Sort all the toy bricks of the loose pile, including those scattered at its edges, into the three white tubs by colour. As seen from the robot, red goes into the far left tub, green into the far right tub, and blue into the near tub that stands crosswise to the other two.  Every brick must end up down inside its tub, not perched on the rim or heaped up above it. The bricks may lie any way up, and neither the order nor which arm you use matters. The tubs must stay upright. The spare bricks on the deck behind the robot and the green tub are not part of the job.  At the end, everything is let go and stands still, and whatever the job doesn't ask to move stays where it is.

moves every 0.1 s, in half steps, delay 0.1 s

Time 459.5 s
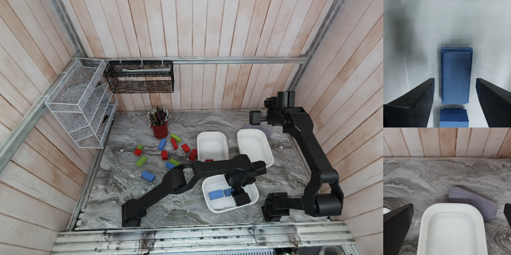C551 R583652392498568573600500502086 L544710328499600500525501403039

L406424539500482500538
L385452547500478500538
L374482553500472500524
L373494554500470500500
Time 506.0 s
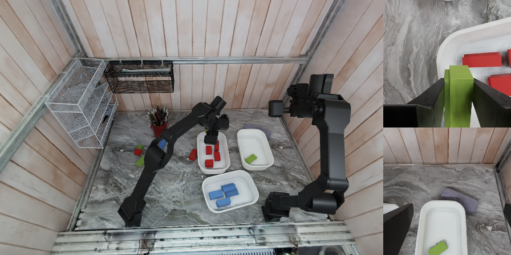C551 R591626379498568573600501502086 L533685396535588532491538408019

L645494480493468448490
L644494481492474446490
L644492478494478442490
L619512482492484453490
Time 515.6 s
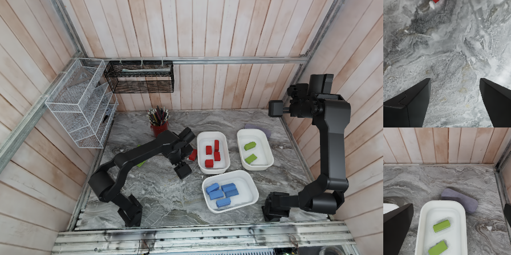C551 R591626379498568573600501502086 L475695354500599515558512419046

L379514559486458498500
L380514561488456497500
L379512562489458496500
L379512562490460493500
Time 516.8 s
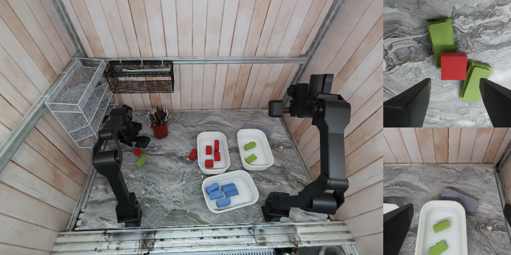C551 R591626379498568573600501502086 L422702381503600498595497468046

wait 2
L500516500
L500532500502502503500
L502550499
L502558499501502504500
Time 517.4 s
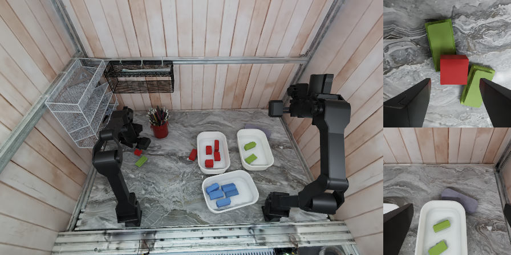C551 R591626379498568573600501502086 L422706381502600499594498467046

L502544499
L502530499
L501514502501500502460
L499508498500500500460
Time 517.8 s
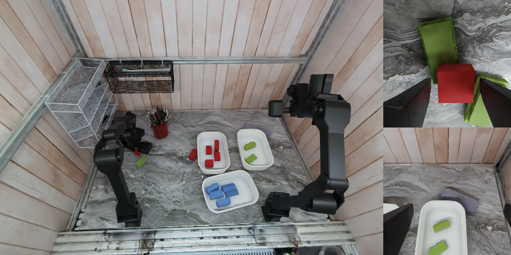C551 R591626379498568573600501502086 L422713380500600500594500466038

L500502500500500500470
L500502497500500500474
L500502500500500500474
L500502497497500500474
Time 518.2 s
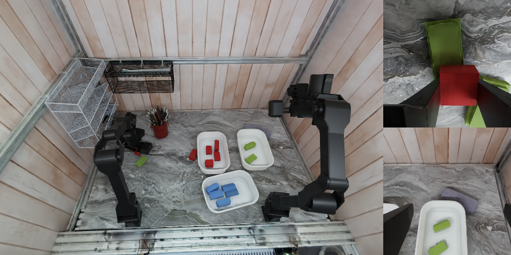C551 R591626379498568573600501502086 L422714381500600500594500466027

hold
hold
hold
hold
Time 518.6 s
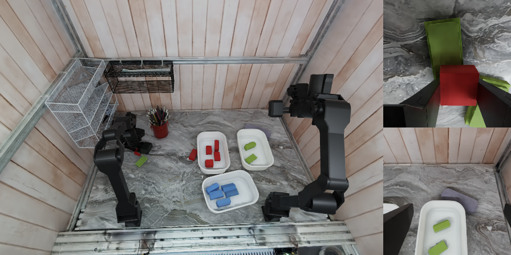C551 R591626379498568573600501502086 L422714381500600500594500466027

L512484493500502500490
L523468487
L564460469502506499490
L599462452502508499490
L626464454502506499490
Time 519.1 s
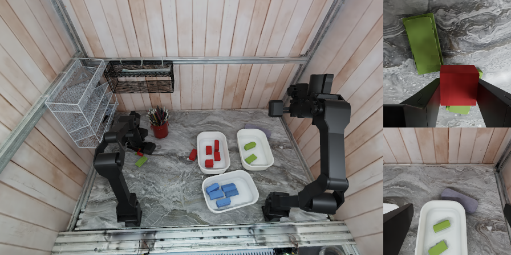C551 R591626379498568573600501502086 L430708376500600499593500463027

L632464465
L635460483502496499490
L638460493502494499490
L638460503502486499490
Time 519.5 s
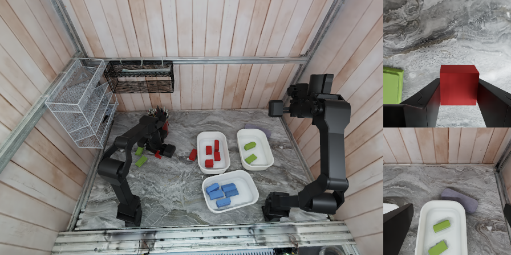C551 R591626379498568573600501502086 L457701370500600499593500463027

L638460506502480499490
L638460510502476499490
L640460512502474499490
L638472513502474499490
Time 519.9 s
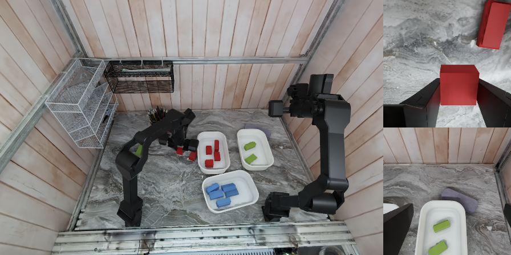C551 R591626379498568573600501502086 L485694371500600500597500476027

L638482513500474500490
L627522511499474498490
L618556510500476497490
L578586511500480497490
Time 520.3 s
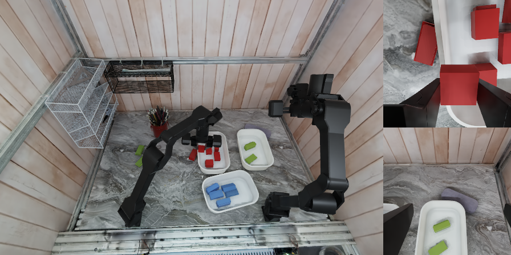C551 R591626379498568573600501502086 L511696372499600499600501493027

L544596509502486499490
L518574504502494499490
L507548502
L503516500502500499515
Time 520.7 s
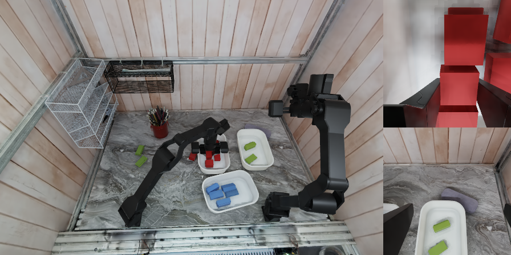C551 R591626379498568573600501502086 L519713373500600499600500501027

L501506502502500499515
L501498502502500499514
hold
L501496502
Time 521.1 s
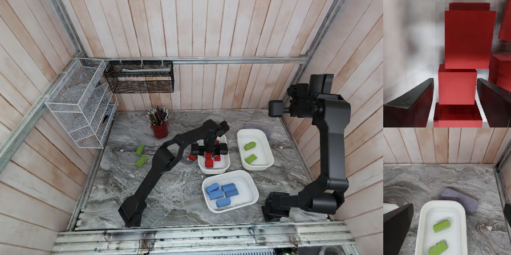C551 R591626379498568573600501502086 L519715373499600500600501501040

L502494503
L501494502
hold
hold
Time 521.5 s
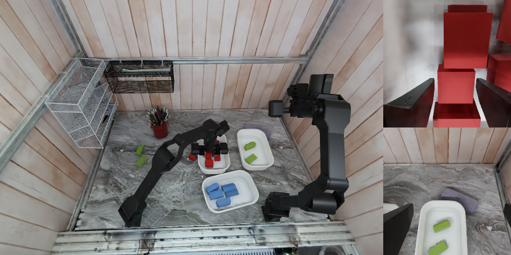C551 R591626379498568573600501502086 L519715373500600500600500501039

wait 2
L499476498
L497450500
L479412499500510500500
L458390497498522501500
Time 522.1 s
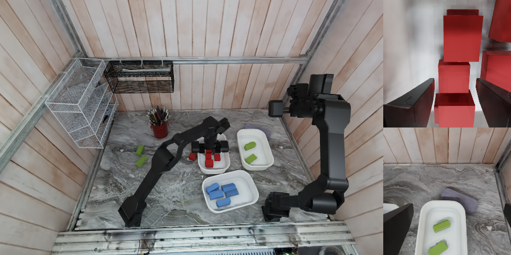C551 R591626379498568573600501502086 L519708373500600500600500501039

L418408495498530501500
L388438495501532502500
L372482497501534502506
L369504497501538502506
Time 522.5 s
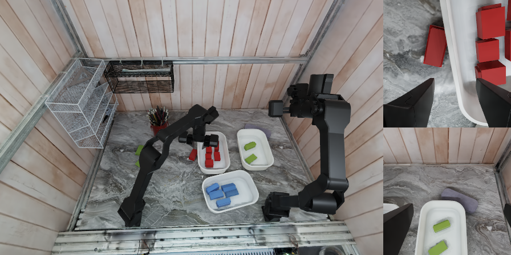C551 R591626379498568573600501502086 L501692373500600500598500481041

L365522495501538502500
L365530497500538500500
L366534496498536501500
L368534495498532501500
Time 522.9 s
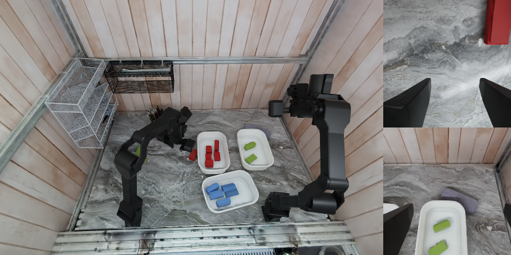C551 R591626379498568573600501502086 L475695373500600500590500456045

L368532495500526503500
L368530495501520502500
L368530495500510500500
L368530495
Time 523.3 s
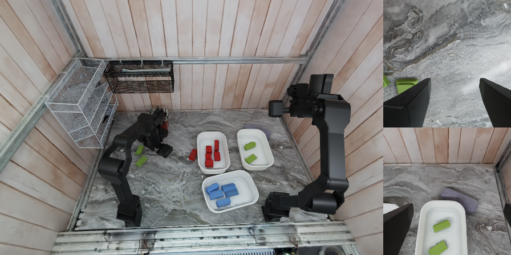C551 R591626379498568573600501502086 L448701372500600500582500442045

L401524495500496500500
L432516497500494500500
L470508497
L489504498
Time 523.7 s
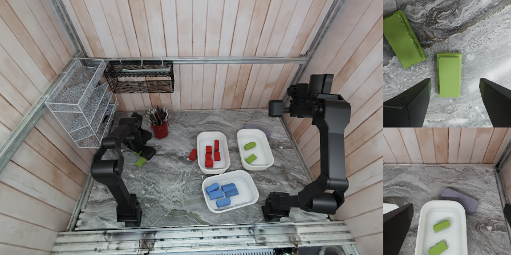C551 R591626379498568573600501502086 L430705372500600500583500444045

hold
hold
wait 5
L500514500
L498530501
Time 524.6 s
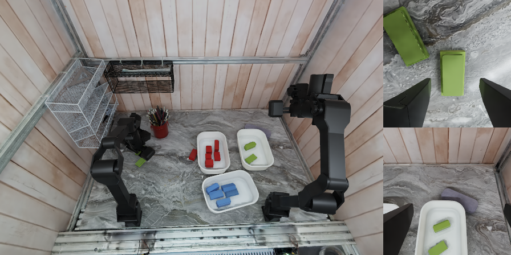C551 R591626379498568573600501502086 L429706372500600500583500444045

L498550501500498500500
L498560501
L500546500
L500528500
